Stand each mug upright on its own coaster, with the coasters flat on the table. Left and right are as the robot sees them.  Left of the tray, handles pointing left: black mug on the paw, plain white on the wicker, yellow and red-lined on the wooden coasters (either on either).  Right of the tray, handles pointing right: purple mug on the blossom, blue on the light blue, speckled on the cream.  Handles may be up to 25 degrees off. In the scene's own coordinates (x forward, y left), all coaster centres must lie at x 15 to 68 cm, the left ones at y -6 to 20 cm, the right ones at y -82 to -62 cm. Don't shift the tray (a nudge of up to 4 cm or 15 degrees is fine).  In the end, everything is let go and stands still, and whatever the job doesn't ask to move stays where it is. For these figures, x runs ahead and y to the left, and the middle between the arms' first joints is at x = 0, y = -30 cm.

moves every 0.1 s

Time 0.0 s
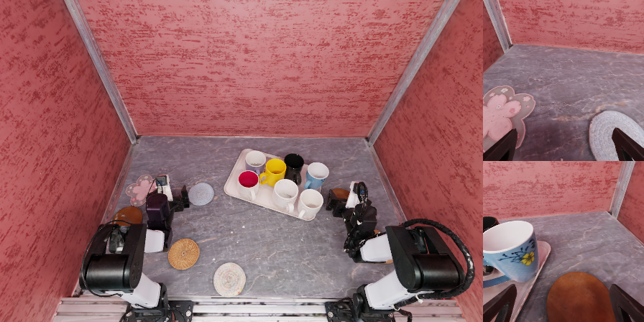C551 R595697372510524597599504489095 L433699378494532594600495508096

L498508497490503501494
L495516494480505503494
L487518498473508504500
L478516504471509504500
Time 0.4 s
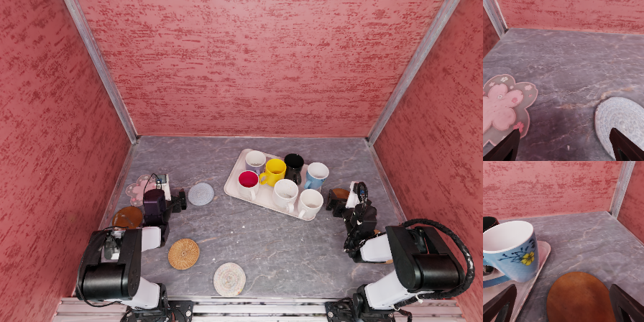C551 R595697372510524597599504489095 L432702377495545589600498506091

L472518503469510502500
L473523497467511499500
L474525489465512499500
L475523484464513499500
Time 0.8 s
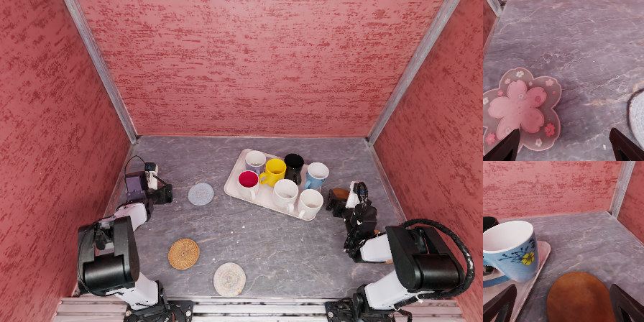C551 R595697372510524597599504489095 L418704381498569572600502501091

L475518479463515503500
L474516476461517506500
L475514471460519506500
L475512465459521506500
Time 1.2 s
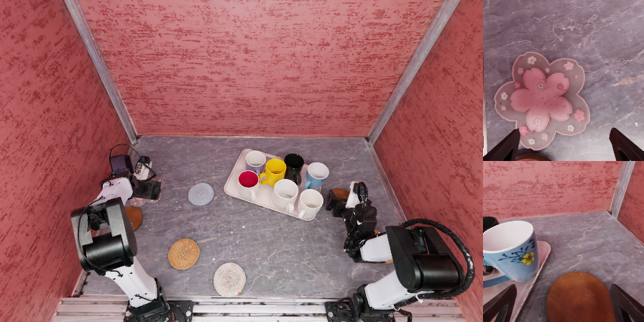C551 R595697372510524597599504489095 L407705380500588547599507486091

L474507465463520502500
L474503467466518498500
L477503477475513496500
L480506486482508496500
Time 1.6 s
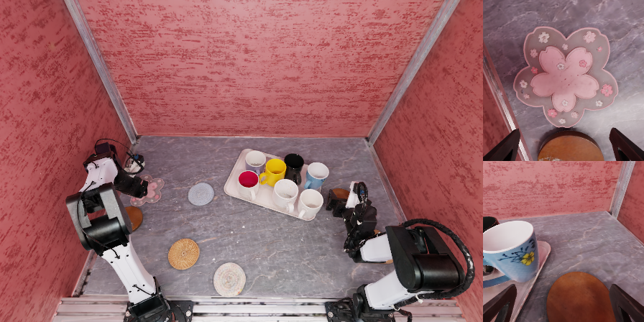C551 R595697372510524597599504489095 L396705378503597525596505471091

L492507486487505497500
L499506487491503497500
L503503488493502498500
L502502490495501498500
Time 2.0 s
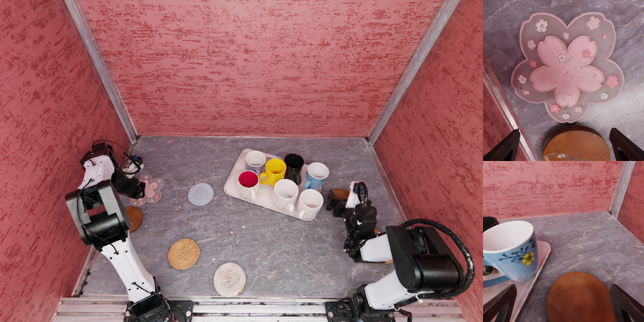C551 R595697372510524597599504489095 L394706377505598519595502468091

L501502492495500498500
L501501493496500498500
L501501494497500499500
L500501496
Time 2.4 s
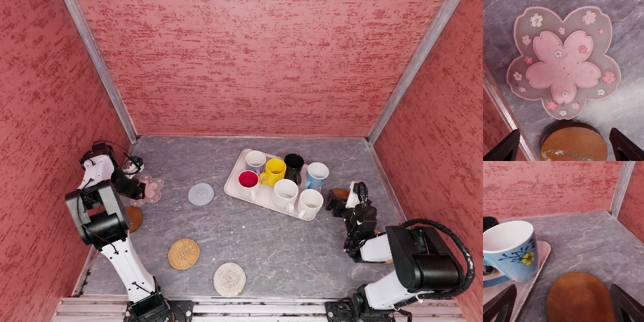C551 R595697372510524597599504489095 L395706375506598516594500467091

L499502497
hold
hold
hold
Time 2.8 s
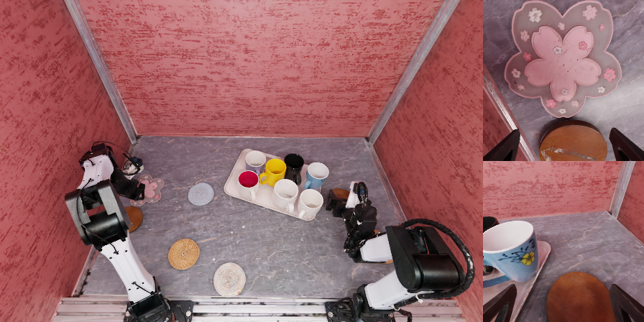C551 R595697372510524597599504489095 L395707375506599515595499467091

hold
hold
R498502497494498499466 L499511505501500500500
R497504495487495499466 L497523510503500501500
R503508497481493498483 L498531509
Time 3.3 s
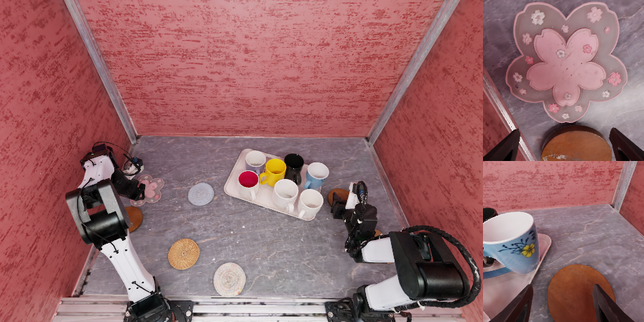C551 R594699371509530595599503490062 L394708376505599516595500467091

R511510502477492497500 L501534505501500500500
R520525507469498498500 L502528502
R523538506461503500500 L502521502
R515534506460510506500 L503518501501500500500
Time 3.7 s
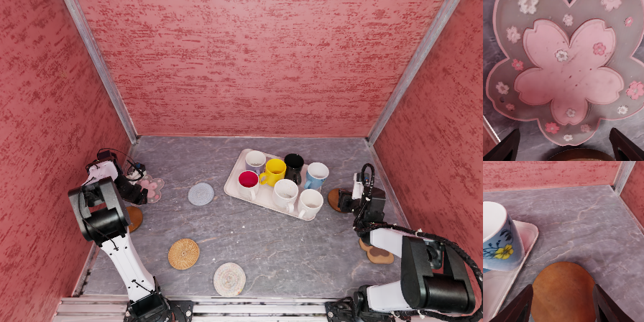C551 R601701376509553584599500490062 L394718376505599516594500467091

R509530503460515510500 L504517500
R506523495460518514500 L504515498499500499500
R504519489460519515500 L505511497
R504514486461520511500 L505508498
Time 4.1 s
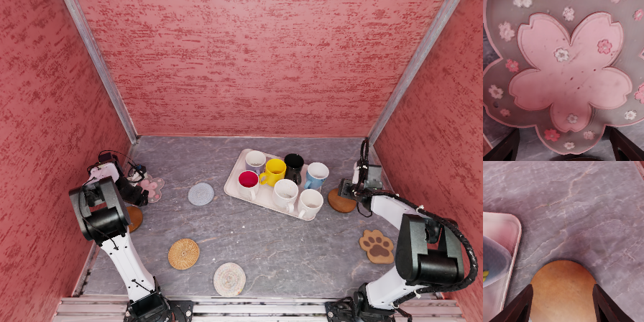C551 R604704381510579561597507475062 L394720376505599516594500467091

R505510484461521507500 L505508497
R502507492470518502500 L504508498499500499494
R499506500479513500500 L505508498499500499494
R498507495486508499500 L505508497499500499490
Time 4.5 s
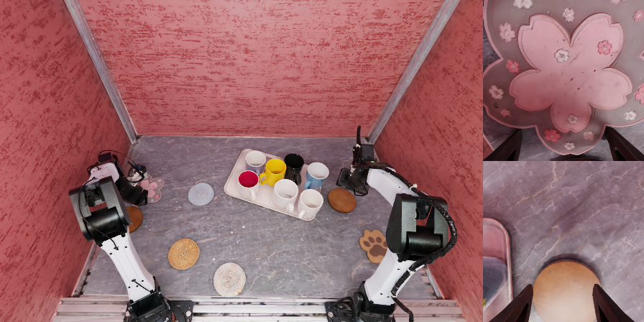C551 R604704385513591541592505461062 L394720377505598517594500467086

R500505491490506499500 L504508497498500499492
R502502490493504498500 L503508496498500499488
R502499494496503498500 L502508496498500499492
R502498497497502498500 L502509495498499499472
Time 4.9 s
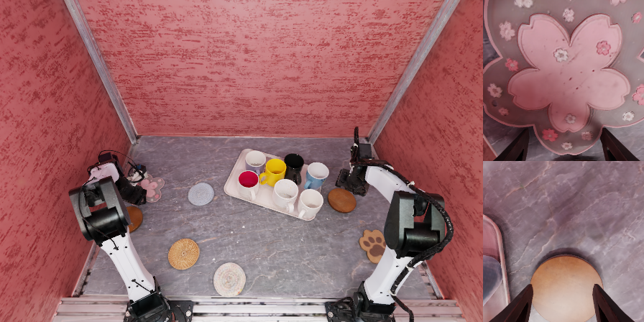C551 R604706383514593534590502457062 L394720377506598518594500467069

R501498498498502498500 L502509495498499499476
R501499498 L503509493496500499484
L504509491495500499485
L505498488494499498485
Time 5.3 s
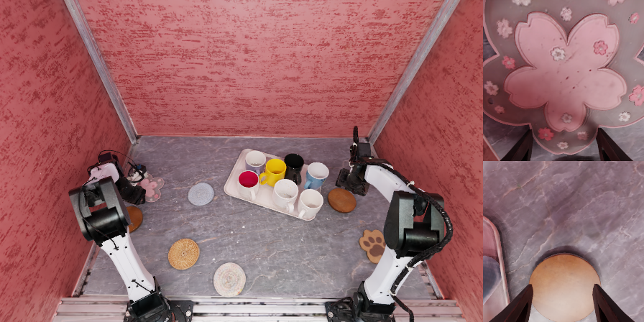C551 R604705382516593532590500456062 L394720377506598518594501467064

L506486486493499497490
L509469488494499497490
L513453491496500497490
L528439497501501499490
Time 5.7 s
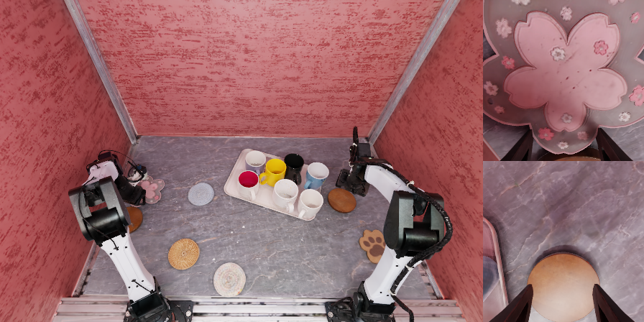C551 R604706382516594532590500456062 L396717374509599511594495467064

L542427505507503501490
L560425504510504503490
L569430500511504503490
L574455484506502503490
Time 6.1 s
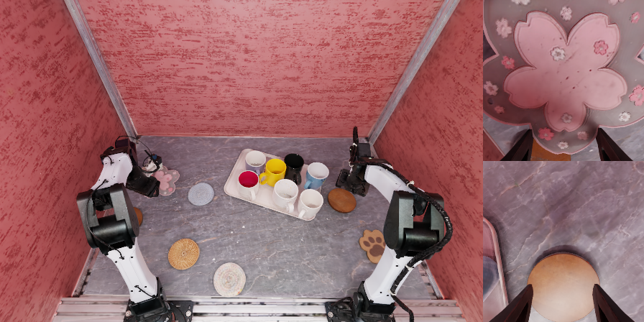C551 R604706382516594532590500456062 L416702374508598516591499459064

L575476472501501504490
L574494464499501504490
L572500465500501504490
L572498467504503501490
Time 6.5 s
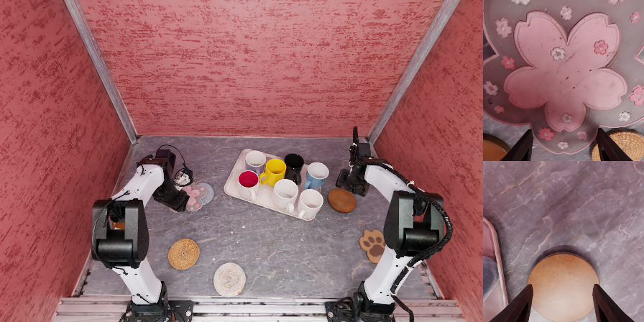C551 R604706382516594532590500456062 L439705361505600506588498452064

L573494470508504499490
L575490471510506496490
L576487471511507494490
L573487471511506494490
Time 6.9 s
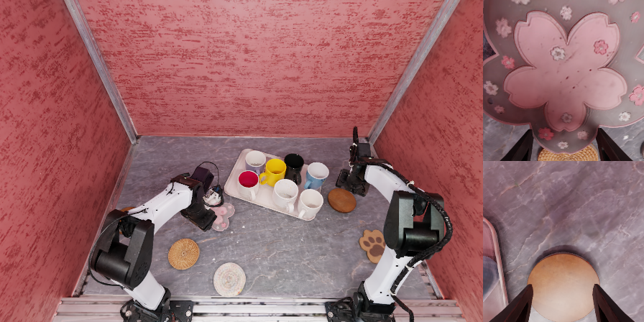C551 R604706382516594532590500456062 L467709345506600506579499439064

L570489470510505494490
L559492475508504494490
L550494481507503494490
L534497489506501495490
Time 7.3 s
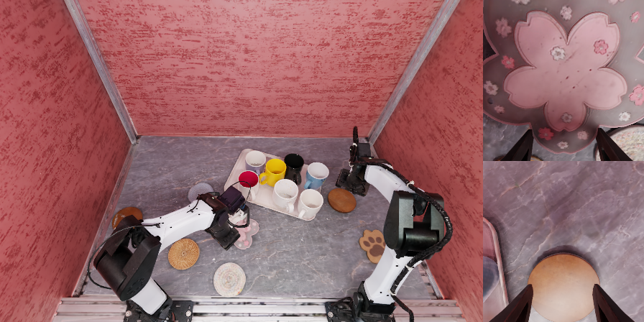C551 R604706382516593532590500456062 L486711332510599508571499430064

L522500493505501497490
L511498499504499498490
L507495503503498498490
L506490507504498497490
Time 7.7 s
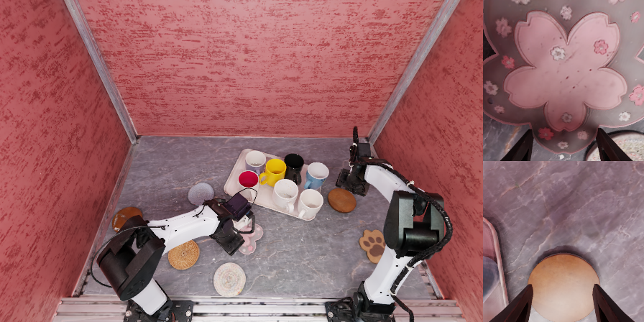C551 R604706382516593532590500456062 L488714330509599508571499429064

L506489507504498497490
L505489506503499497490
L505489506503499497490
L505489506503499497490
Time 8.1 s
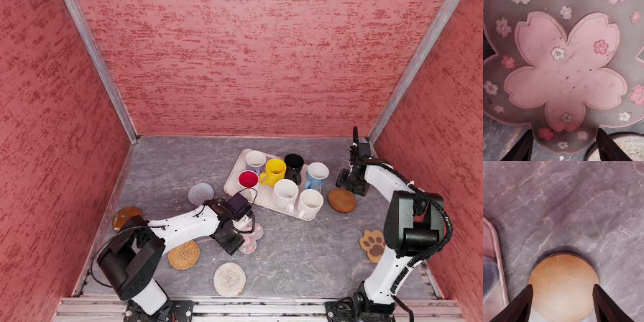C551 R604706382516593532590500456062 L488714330509599508571499430064

L505489505503499498490
L505489505503500498490
L505490505503500498490
L503493502
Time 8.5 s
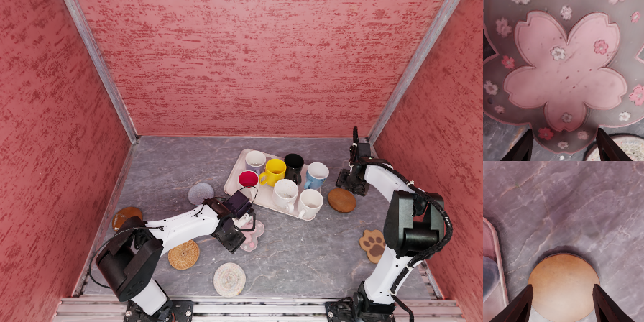C551 R604706382516593532590500456062 L490712332511599511572500430064

L501497500
hold
hold
hold
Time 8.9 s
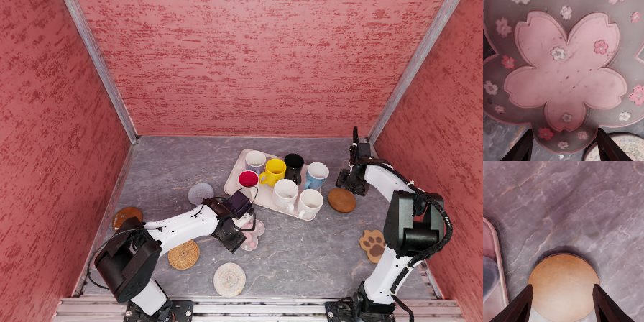C551 R604706382516593532590500456062 L490711332511599512572500430064

hold
R504503513504499499500 L502508503501500499490
R508507525509499497500 L503515505502501498490
R513515534511500496500 L502521504
R517522536511500495500 L498528501500500500490
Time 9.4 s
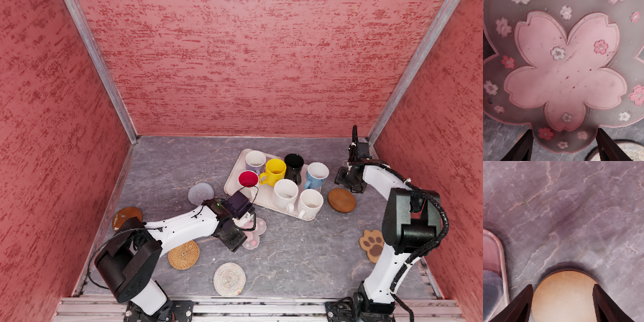C551 R605708389517591539590502457062 L491713333514598514572500430064

R518525530508501495500 L494530496497500502490
R518524524507501494500 L493529495496500503490
R515521513505502495500 L494522495497501502490
R511519504503501496500 L495517496497501502490
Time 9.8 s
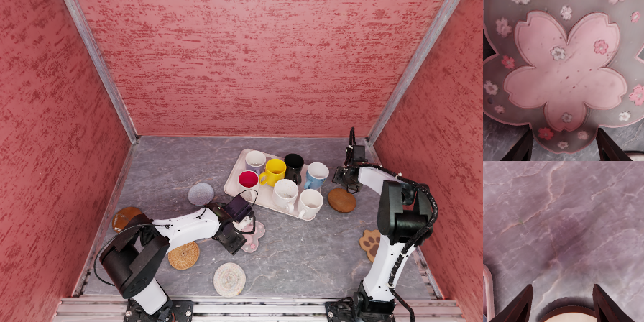C551 R607715396519588545590503457062 L490717332513598513571500430064

R507520493501501497500 L496513496498501502523
R504523485498501497500 L496511496498501502523
R500519479498500498500 L494511494497501502517
R497512477498499498500 L491511493496500503500
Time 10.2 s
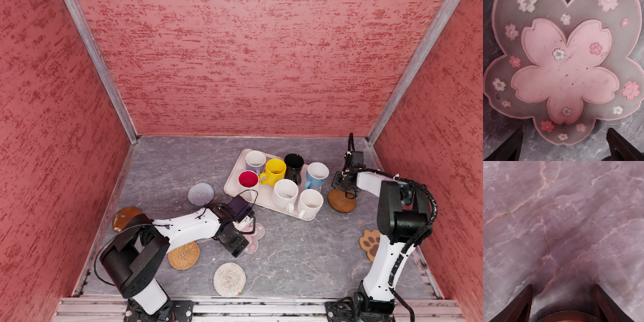C551 R607720394519587545590502457062 L491717332513598513571500430085

R491504478500493498500 L488501488495501504500
R484504473498486498500 L484491483494501505500
R477503466498477498506 L478477483495500503500
R473503462498471499506 L476465487497498500500
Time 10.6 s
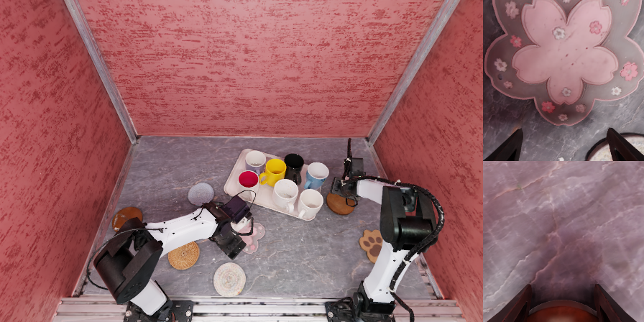C551 R604720387516586548595500468066 L487713329510599511572500431085

R478503454498478500500 L463462492500491497500
R484504449497487501500 L450465494500484496500
R490505439497504501500 L440468493501478496500
R495506432497518501500 L436472488501475496500
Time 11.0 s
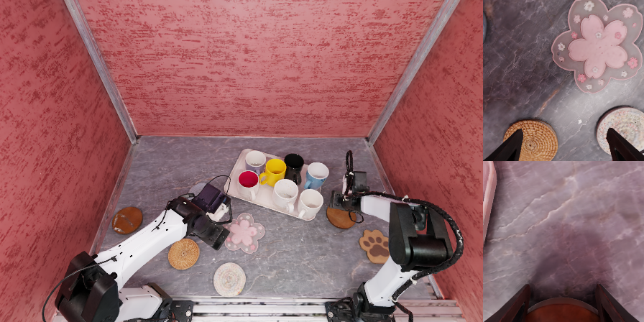C551 R599720374510587549598500480067 L475698332515597521582500443085

R494506426497530501500 L444478487503479497500
R495507423497539500500 L453483488504483498500
R489506425497543499500 L468492490503490500500
R485506426498545499500 L477499493501493501500
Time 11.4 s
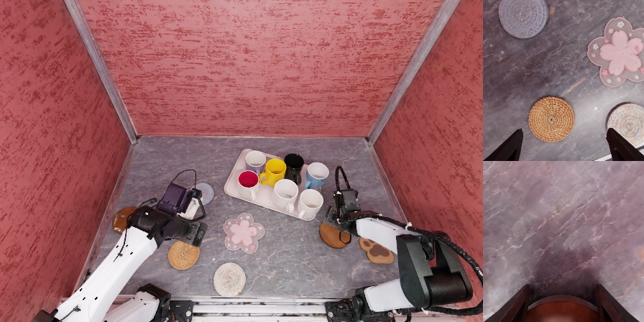C551 R590719352522587544588502452067 L459686330515592535593499463085

R477506434498538498500 L488506495498497501500
R474506439498531497500 L493510497497499502500
R470505448496521497507 L496512497497501502500
R468504454494514499507 L497511498497501502500
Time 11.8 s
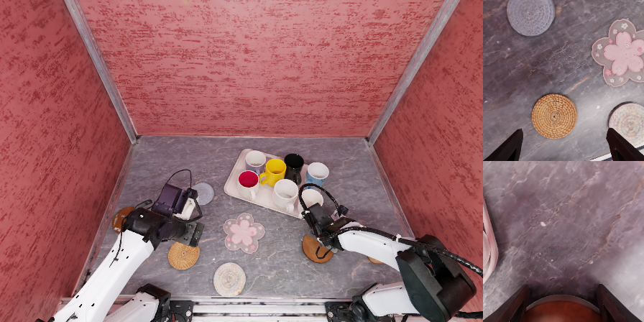C551 R576719340528587539578503438070 L457685330514592536594499465085

R471504463492509500500 L497511498497501502500
R475503471492506500500 L497511498497501501500
R486502477492503498500 L497510499
R493502479492501497500 L499506500
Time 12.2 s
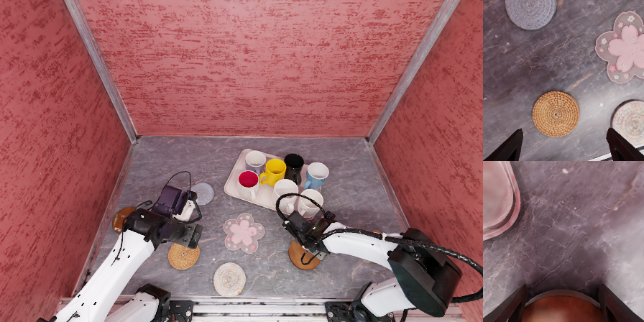C551 R562719333525590535577503437074 L456688329513593534594500465085

R505490484493500495500 L502502501
R513478487492500494500 L502500502
R505470491492495495500 L502500502
R496467493492489498500 L502500501
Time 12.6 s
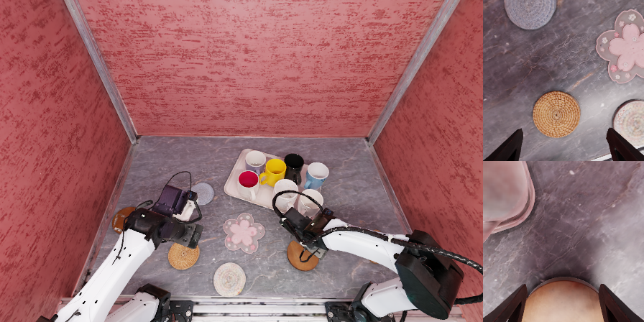C551 R559712333524591533579501439074 L456688329513593534594500465085

R476480491487476498516
R461494487483464497516
R440500483479450496508
R428501481478442495500
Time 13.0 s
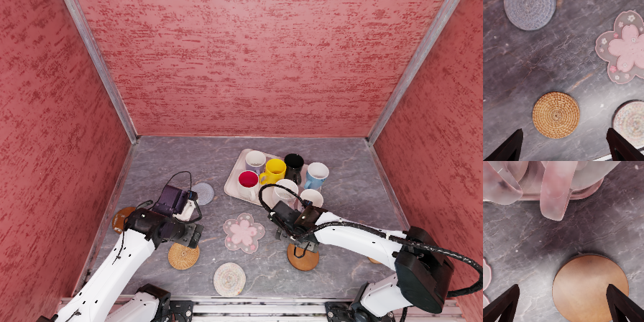C551 R543707332512595529595497470089 L456688330513593534594500465085

R422499483481440496500
R422499484485441497500
R435500484489449498500
R447501485491458498500
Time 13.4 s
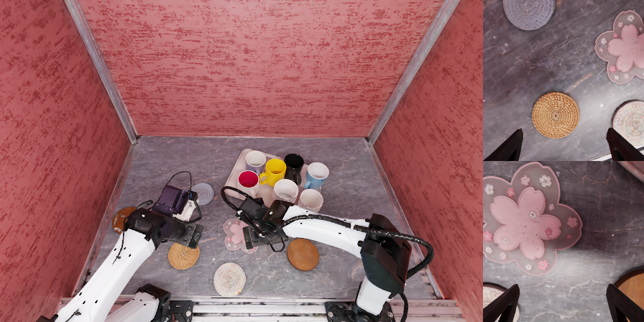C551 R517706331497598521598499521089 L456688330513593534593500465085

R467504488493471498500
R480508491495481497500
R496510492496489496500
R502508494496494496500
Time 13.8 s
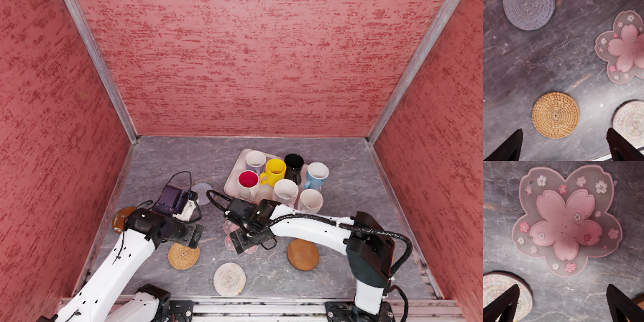C551 R506706329491598516590501543089 L456688330513593534593500465085

R505505495497496497500
R505504496497498497500
R506505496498498497500
R506505496498499497500
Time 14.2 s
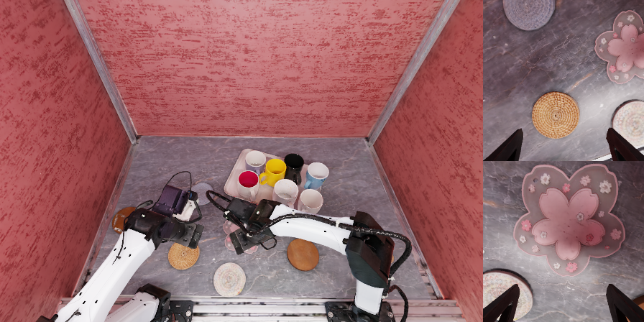C551 R506706329491598515589501545089 L456688330513593534593500465085

R506505497498499497500
R506505497498499497500
R505504498
R503502499
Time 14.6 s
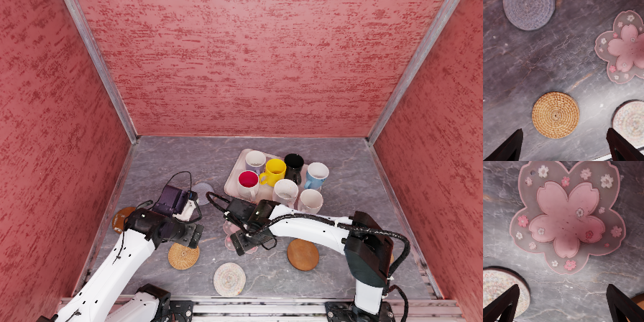C551 R507707328493599514589500546089 L456688330513593534593500465085

R502501499
hold
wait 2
R497512504501502501500
R494523508502502503500
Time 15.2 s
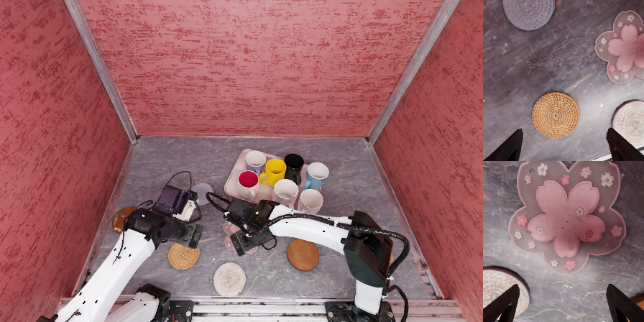C551 R507707328493599514589500546089 L456688330513593534593500465085

R495531508501503502500
R497532506501503501500
R497524506501502502500
R498518505501502503500
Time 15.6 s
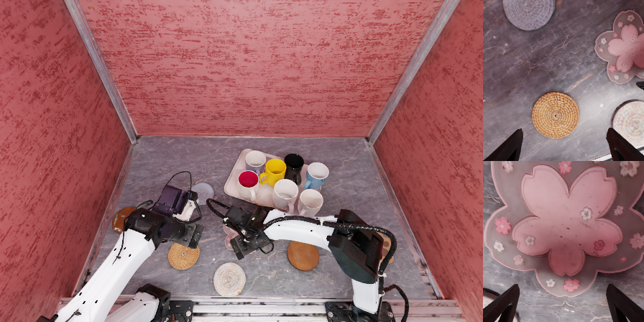C551 R507718328494599513589499546089 L456688330513593534593500465085

R498514505501502502500
R499515503
R500512502
R502508500
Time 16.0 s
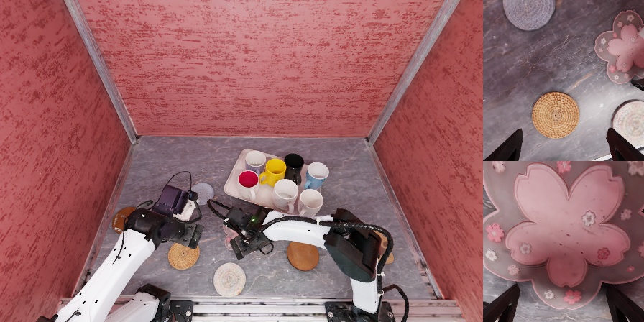C551 R506720329493599513589500546089 L456688330513593534593500465085

R503507500
R503508500
R503508500500502500495
R503508500500502500495
R502508500500502500490
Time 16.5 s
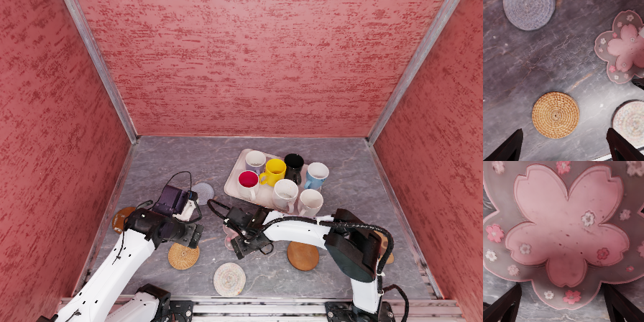C551 R506720329493599514589500546084 L456688330513593534593500465085

R503508499500502500492
R503508499500502499489
R503508499499502499492
R503509498499502499473
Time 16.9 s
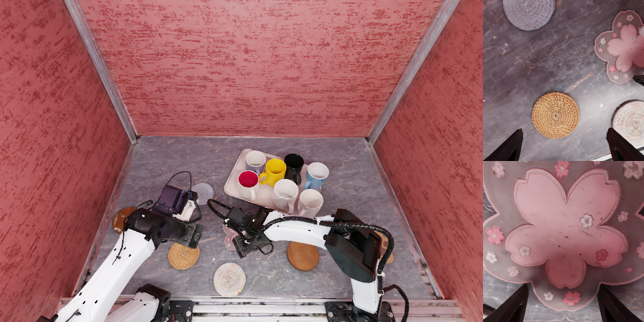C551 R506720330492599515589500545068 L456688330513593534593500465085

R503509498499501499476
R505509496498501498483
R507509495498501497484
R510499493497501496484
R513488492496500494490
R518470492496499493490
R520452493497497493490
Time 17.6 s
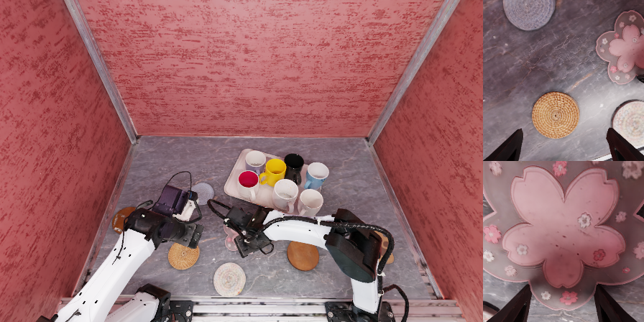C551 R508719329496599513589498545065 L456688330513593534593500465085

R530433498500495493490
R537417505503492496490
R547411514505494498490
R555413520506497499490
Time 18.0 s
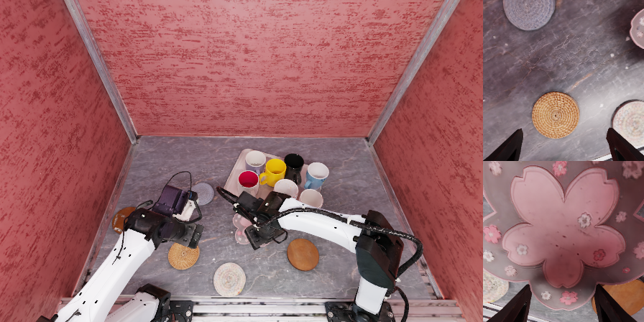C551 R518700330499599512588495548065 L456688330513593534593500465085

R564430528505504499490
R569444532504510499490
R572460538502519500490
R571469541502525502490
